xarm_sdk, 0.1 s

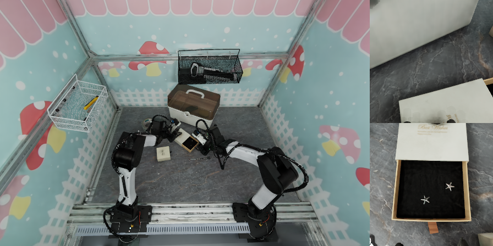R 346 -49 74, 43 51 -74, 76 -65 0, 39. L 465 74 50, 47 -74 -48, -84 -54 0, 26. Camera -124 46 887, 62 -1 -78, -1 -100 1
right.set_servo_cartesian([346.3, -49.0, 73.6, -179.8, -41.9, 49.1])
right.set_gripper_position(365)
left.set_servo_cartesian([464.7, 74.1, 49.8, -179.6, -61.2, -57.8])
left.set_gripper_position(238)

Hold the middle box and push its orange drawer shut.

right.set_servo_cartesian([346.5, -49.4, 72.4, -179.7, -41.7, 49.1])
right.set_gripper_position(378)
left.set_servo_cartesian([462.4, 77.0, 39.3, -181.3, -59.2, -55.7])
left.set_gripper_position(249)
